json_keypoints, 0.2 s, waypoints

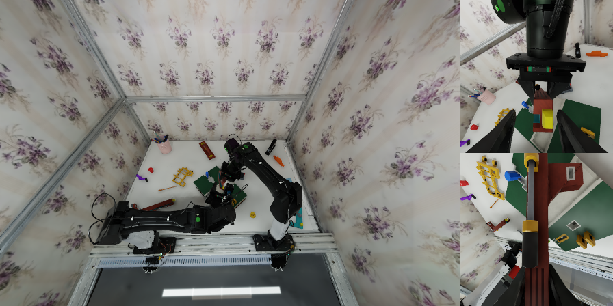R 255 -44 218, -10 49 -86, -26 -85 -46, 24. L 197 -38 256, 97 -15 -21, -23 -87 -43, 54. Camera -128 -71 883, 65 -1 -76, -2 -100 0
{"right": {"points": [267.5, -103.8, 321.7, 261.0, -25.8, 228.1, 249.6, -63.0, 208.1]}, "left": {"points": [80.7, -19.2, 280.8, 188.0, -69.8, 239.7, 205.2, -5.3, 271.8]}}

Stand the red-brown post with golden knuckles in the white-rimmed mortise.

{"right": {"points": [267.5, -103.8, 321.7, 258.0, -35.9, 222.7, 252.7, -52.9, 213.5]}, "left": {"points": [89.3, -22.3, 270.9, 194.3, -75.2, 226.8, 214.0, -12.2, 260.0]}}
